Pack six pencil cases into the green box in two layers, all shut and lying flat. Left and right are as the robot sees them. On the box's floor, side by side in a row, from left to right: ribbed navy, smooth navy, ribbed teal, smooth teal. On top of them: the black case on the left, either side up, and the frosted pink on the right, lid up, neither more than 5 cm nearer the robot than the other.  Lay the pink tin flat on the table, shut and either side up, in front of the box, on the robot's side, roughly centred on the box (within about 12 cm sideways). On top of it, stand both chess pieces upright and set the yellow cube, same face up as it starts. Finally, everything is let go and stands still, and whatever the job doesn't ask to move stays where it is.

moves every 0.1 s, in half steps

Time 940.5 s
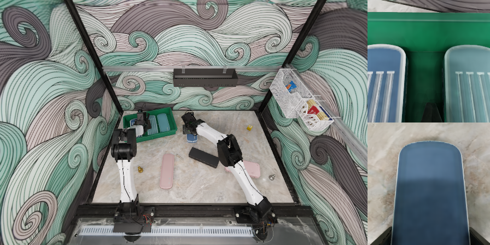C549 R518717418499583556600500502074 L427715433477566572596503529000

R494502518512504501490 L503508500
R492500519510502503490
R494500518510502503490 L502496501
R493502515509502502490
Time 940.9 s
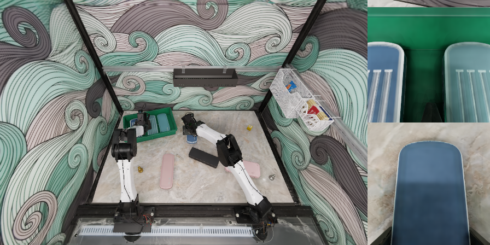C549 R517720418498582558600501502074 L427716433477566572596503528000

R493504515509502502490
R495502513507502501490
R496502512506502499490
R498500509
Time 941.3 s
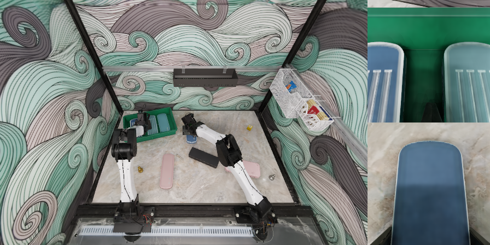C549 R517720419498581559600502501074 L427716433477566572596503528000

R497498508
R498500506
R498498506
R498498506
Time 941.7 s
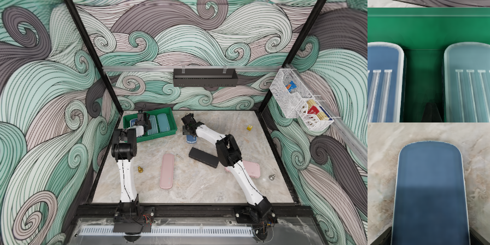C549 R517721420499580560600501501074 L427716433477566572596503528000

R498498503
hold
hold
hold
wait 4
